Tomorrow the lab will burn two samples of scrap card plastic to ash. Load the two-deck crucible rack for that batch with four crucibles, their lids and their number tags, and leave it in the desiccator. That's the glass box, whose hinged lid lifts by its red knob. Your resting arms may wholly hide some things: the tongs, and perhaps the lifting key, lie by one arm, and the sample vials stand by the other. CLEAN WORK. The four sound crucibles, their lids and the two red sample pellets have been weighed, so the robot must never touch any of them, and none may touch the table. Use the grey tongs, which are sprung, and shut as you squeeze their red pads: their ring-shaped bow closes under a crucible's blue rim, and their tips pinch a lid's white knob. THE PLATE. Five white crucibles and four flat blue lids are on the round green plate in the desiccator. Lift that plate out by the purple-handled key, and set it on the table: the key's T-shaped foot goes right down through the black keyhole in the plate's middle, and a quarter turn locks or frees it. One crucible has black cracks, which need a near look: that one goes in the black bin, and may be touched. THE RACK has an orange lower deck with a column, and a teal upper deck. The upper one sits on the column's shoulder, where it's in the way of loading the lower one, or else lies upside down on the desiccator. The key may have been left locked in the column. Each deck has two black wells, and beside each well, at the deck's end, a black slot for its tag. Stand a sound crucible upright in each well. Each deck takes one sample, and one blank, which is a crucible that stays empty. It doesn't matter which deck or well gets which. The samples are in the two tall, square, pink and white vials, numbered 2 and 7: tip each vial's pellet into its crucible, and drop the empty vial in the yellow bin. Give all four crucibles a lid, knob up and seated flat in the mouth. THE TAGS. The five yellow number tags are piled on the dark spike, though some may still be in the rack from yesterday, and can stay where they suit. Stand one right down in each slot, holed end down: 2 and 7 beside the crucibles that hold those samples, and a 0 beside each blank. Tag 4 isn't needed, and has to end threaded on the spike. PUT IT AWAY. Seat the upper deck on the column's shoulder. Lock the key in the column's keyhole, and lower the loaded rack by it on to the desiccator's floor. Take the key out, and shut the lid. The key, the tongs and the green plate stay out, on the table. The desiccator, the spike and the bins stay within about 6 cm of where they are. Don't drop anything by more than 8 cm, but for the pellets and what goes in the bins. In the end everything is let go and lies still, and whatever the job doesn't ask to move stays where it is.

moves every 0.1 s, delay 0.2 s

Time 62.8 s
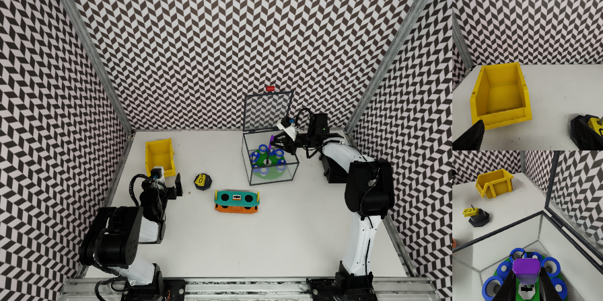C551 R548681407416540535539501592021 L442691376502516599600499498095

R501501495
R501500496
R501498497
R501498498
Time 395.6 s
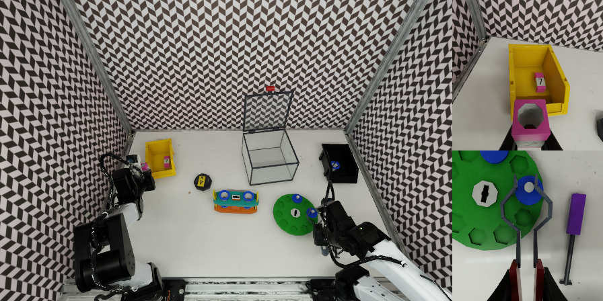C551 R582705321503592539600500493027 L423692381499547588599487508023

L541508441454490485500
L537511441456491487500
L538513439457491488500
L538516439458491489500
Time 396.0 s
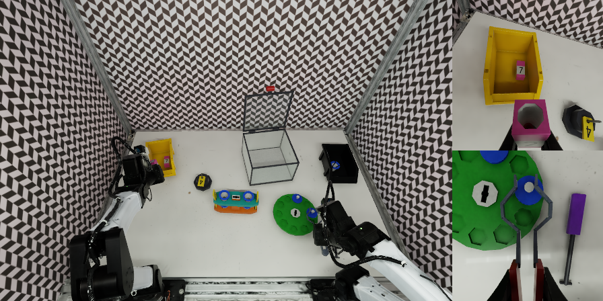C551 R582705321503592539600500493027 L435686379505563577596476514023

L538516439459491490500
L523519444464492494500
L521520445465492496500
L524520444465492497500
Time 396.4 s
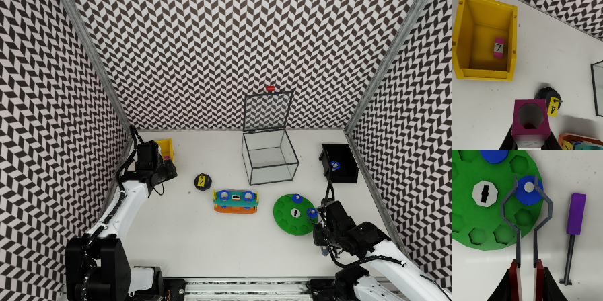C551 R582705321503592539600500493027 L449681374512575565593468520023

L531515444464492497500
L523513448468494498500
L518513447469493500500
L519515445468493500500
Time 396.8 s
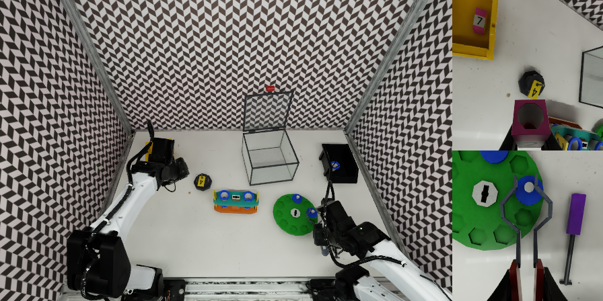C551 R582705321503592539600500493027 L462680371517582554590464526023

L526513444467493500500
L518513448470494502500
L515513447470494503500
L516513446470494503500
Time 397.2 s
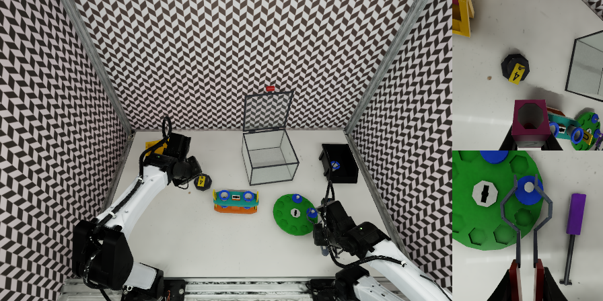C551 R582705321503592539600500493027 L474679367522587545587461532023

L522512446469494503500
L514512448472495504500
L511513448472495505500
L511514447472495506500
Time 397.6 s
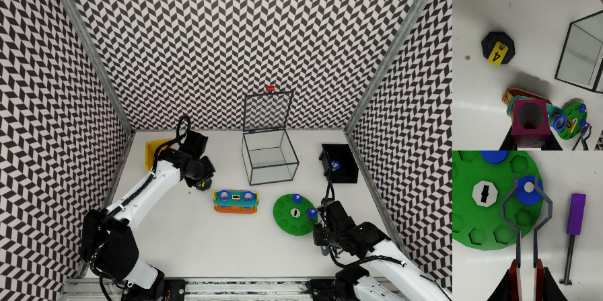C551 R582705321503592539600500493027 L486678364527589536584460537023

L518513448471495506500
L510513450473496507500
L506518451474495508500
L502521451474495509500
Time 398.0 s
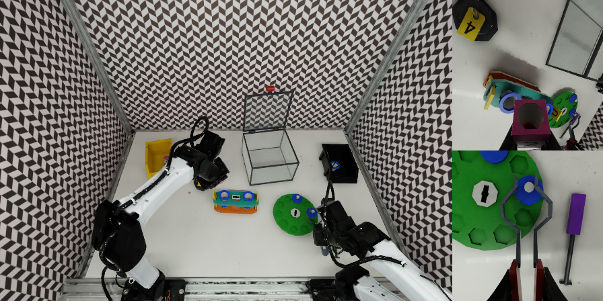C551 R582705321503592539600500493027 L499679360532591528581459542023

L503522453475496509500
L503521455476497509500
L493516459479497510500
L485516464482497511500
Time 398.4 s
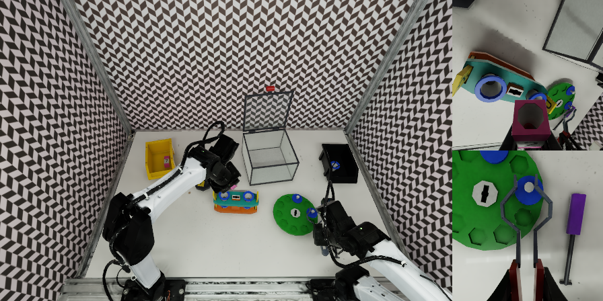C551 R582705321503592539600500493027 L508683356534592520579460547023

L479518467483497511500
L477521467483498512500
L475525465483499513500
L474528464482499514500
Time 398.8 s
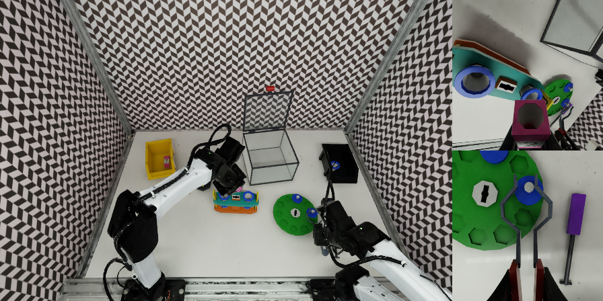C551 R582705321503592539600500493027 L512684355537591518577459549023

L473528463482499514500
L474527464482499514500
L474527463482499514500
L473523464482500514500
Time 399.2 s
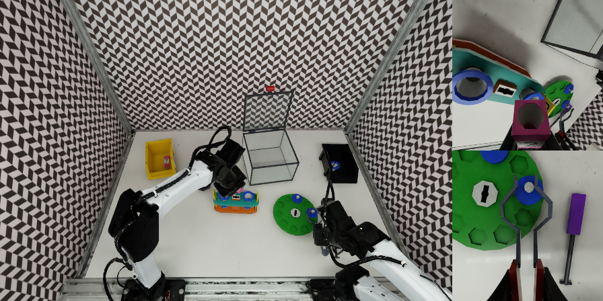C551 R582705321503592539600500493027 L513687355538591518576458550023

L473521463483500515500
L472518463483500515500
L472518463483500515500
L471518463483500515500
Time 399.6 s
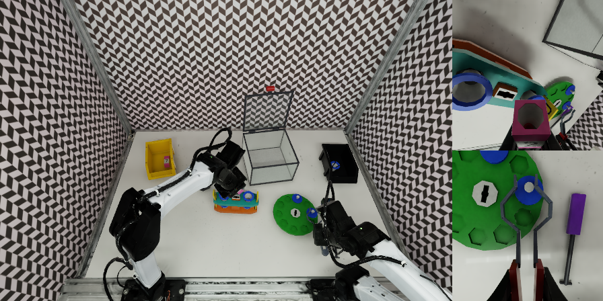C551 R582705321503592539600500493027 L513689355538591518576458550023

L471518463482500515500
L471518463483500515500
L472516465483500514500
L474514468485499513500
